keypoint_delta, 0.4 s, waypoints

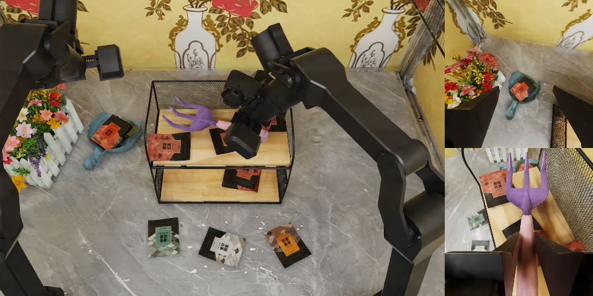R 25 589 468, -55 82 17, 33 2 94, 16. L -290 546 569, -12 80 59, 98 0 21, 74. Camera 812, 1 82 58, 100 -1 0

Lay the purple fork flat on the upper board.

R497529500491499470510501527 L500500500504500501495500499
